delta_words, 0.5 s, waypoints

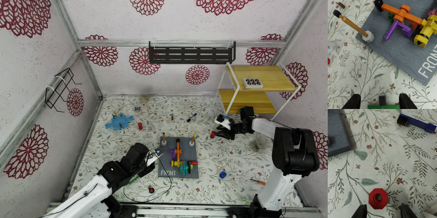R 310 767 475, -63 72 30, 41 -2 91, 42. L -73 694 285, 35 75 56, 51 35 -79, 43. Camera 833, -1 76 65, 100 1 0

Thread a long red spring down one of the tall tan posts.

R left 16 down 17 near 1 tipnear 1 tipleft 1 L right 0 tipaway 0 close 1
